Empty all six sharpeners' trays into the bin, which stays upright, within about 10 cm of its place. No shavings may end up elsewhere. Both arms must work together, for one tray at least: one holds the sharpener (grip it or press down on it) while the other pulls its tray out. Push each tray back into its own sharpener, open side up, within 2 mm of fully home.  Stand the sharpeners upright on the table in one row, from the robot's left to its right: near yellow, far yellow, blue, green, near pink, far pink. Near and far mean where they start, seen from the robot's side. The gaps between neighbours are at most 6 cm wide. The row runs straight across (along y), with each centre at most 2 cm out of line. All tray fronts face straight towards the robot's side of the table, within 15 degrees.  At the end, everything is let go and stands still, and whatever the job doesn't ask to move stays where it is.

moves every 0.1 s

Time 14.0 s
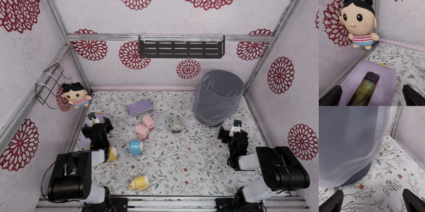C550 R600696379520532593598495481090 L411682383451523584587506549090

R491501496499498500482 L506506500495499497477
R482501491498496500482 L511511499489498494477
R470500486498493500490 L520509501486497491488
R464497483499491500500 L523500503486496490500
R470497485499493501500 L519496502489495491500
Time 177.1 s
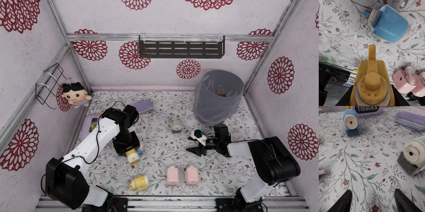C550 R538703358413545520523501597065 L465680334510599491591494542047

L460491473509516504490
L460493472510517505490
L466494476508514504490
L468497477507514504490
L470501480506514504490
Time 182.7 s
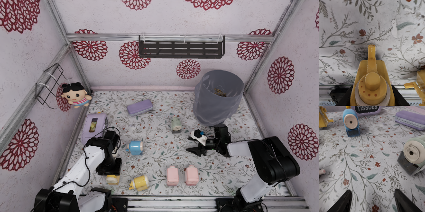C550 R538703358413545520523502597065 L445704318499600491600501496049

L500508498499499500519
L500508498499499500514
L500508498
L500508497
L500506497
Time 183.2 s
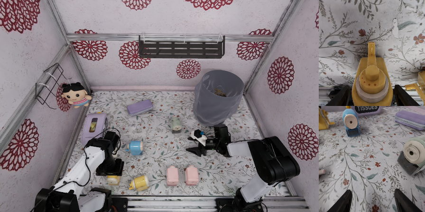C550 R538703358413545520523502597065 L445705318499600491600501496065

L500494496498499500500
L500483495497499500500
L500473495
L500466497
L502465497499501500500
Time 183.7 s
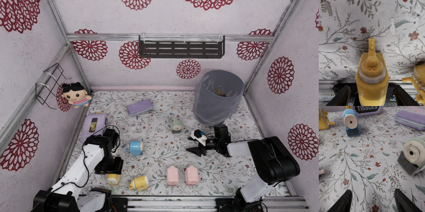C550 R538703358413545520523502597065 L445699318499600490600501496065

L503465494499503500500
L508470493499508499513
L512475492500513499513
L517482491500519498507
L520486491501523498500
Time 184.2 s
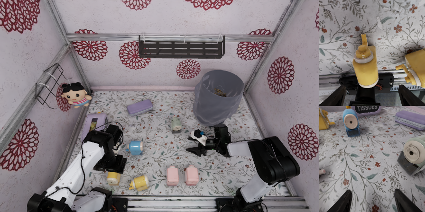C550 R538703358413545520523502597065 L449691317498600491598501482077

L522489491502525497500
L523491492503526497500
L523491493503526497500
L524492494503527497500
L524492495503527496500
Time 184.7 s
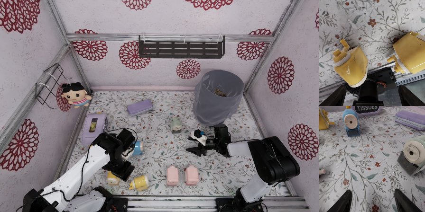C550 R538703358413545520523502597065 L458690312496600494586501449077

L524492496503527496500
L525492497503527496500
L527492498504527495500
L528493498503527495500
L528493498503527495500
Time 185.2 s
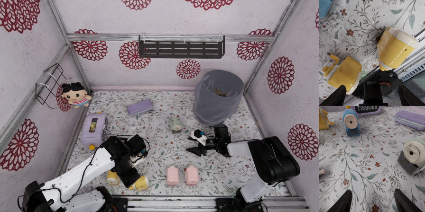C550 R538703358413545520523502597065 L466689309497600498563500423077

L527493498503526495500
L525493498503524495500
L521493499503519496500
L519493499502516496500
L517493500502514496500
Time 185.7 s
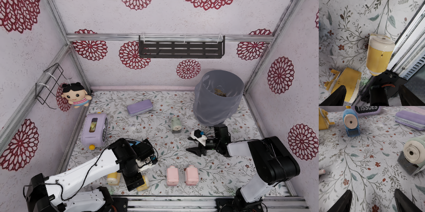C550 R538703358413545520523502597065 L472688307498600500542501409077

L516493500502513496500
L514494500502510497500
L513494500501509497500
L512494500501508497500
L512493500501507497500
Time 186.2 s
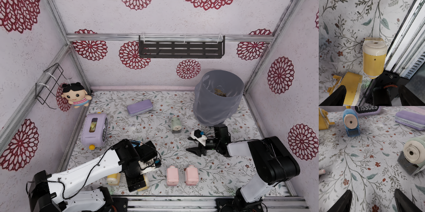C550 R538703358413545520523502597065 L475688306499600501532501405077

L512493500501507497500
L510494500501505497500
L508494501501504497500
L507494501501503497500
L507494501501502497500
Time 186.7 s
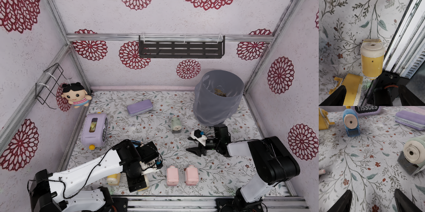C550 R538703358413545520523502597065 L476688305499600501528501404077

L507494501501502497500
L506495501501502497500
L504497500
L502499500
hold
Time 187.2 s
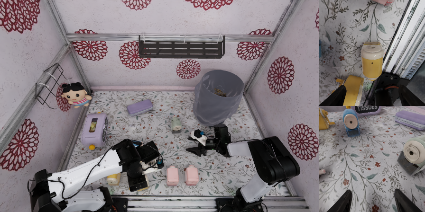C550 R538703358413545520523502597065 L478687306501600502526502404077

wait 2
L501508501500499499500
L502516502501498498500
L501527501
L498536500
L498536500
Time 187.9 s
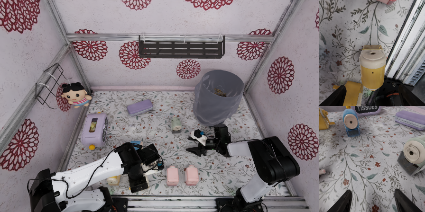C550 R538703358413545520523502597065 L478694306502600503526502404077

L500532501
L500526501
L500522501
L499520500
L497518499
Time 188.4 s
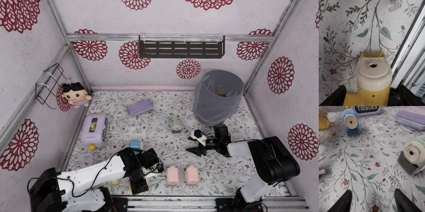C550 R538703358413545520523502597065 L478702307504600504526503404077

L496516498
L495515498498498502500
L494515497498498503500
L493516496497498503500
L492516495497498503500
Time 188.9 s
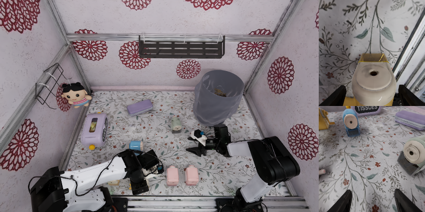C550 R538703358413545520523502597065 L478705307504600504526502404077

L492512496498498503500
L493510496498499503500
L493508496498498503500
L493508496498498503500
L493508496498498503491
L493508496498498503491
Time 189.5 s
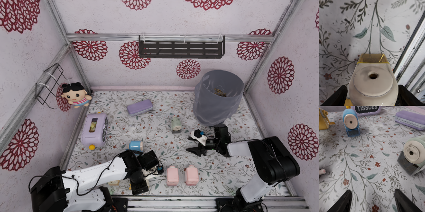C550 R538703358413545520523502597065 L478707306504600503526502404071

L494507497498498502482
L496504498499499501482
L498502499499499500482
L500500500500499500482
L500500500500500500482
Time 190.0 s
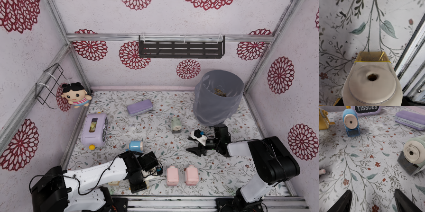C550 R538703358413545520523502597065 L477708305502600502527501404047

L500500500500500500482
L500500500500500500491
L500500500500500500491
L500500500500500500491
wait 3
L498492499499500501490
L496485497
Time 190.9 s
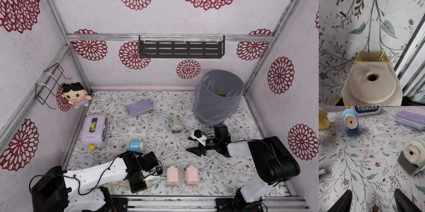C550 R538703358413545520523502597065 L476708305501600502527501404047

L497475498499502501490
L501467501500504500490
L511469515501508498490
L516476527502512497490
L512486524501511499490
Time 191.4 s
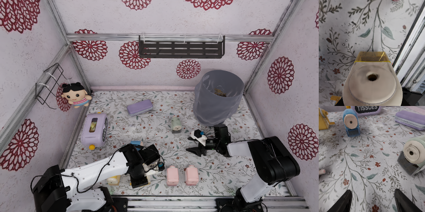C550 R538703358413545520523502597065 L479700309501600501523501403047

L514492528501512499490
L519493532501514498490
L522492537502513498490
L525492541502514497490
L525492543502515497490
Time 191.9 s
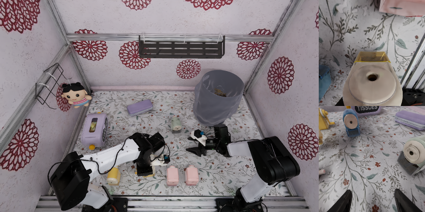C550 R538703358413545520523502597065 L484700321500600499512499401047

L524492544502515497490
L524493544502515497490
L524493543501516497490
L523493542501515498490
L522493542501515498490
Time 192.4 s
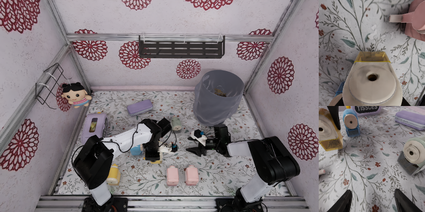C550 R538703358413545520523502597065 L493700338501600500497500400047

L521493540500515499490
L518494537499514500490
L518494537499513500490
L516495535499513500490
L512494528499511500490
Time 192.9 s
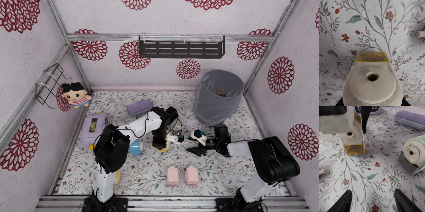C550 R538703358413545520523502597065 L502700354502600501483501401047

L510497524499510500490
L508498520498509500490
L507499518499508500490
L506502515499506500490
L504503511499505500490
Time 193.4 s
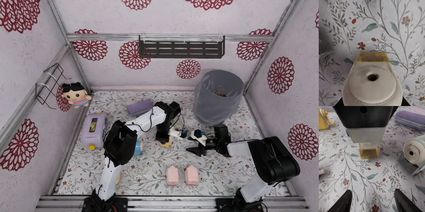C550 R538703358413545520523502597065 L506702361502600501476501403047

L504503510499505499490
L502501509500504499490
L501501507500503499490
L502502506
L502504506
